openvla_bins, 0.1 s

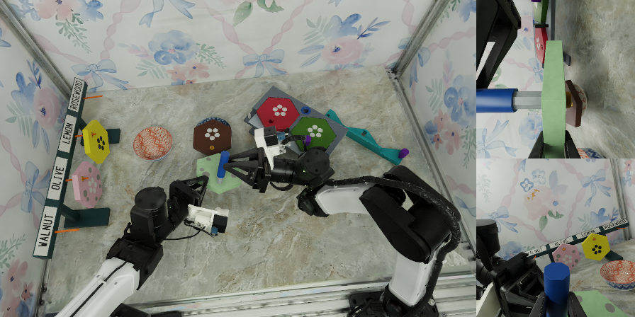R -20 12 705, -99 -13 -10, 2 -70 72, 19. L -84 59 749, 51 -52 68, -18 71 68, 15. Camera 853, -2 -47 -88

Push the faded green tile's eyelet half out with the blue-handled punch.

129 123 123 131 126 131 0 127 134 134 124 126 129 0
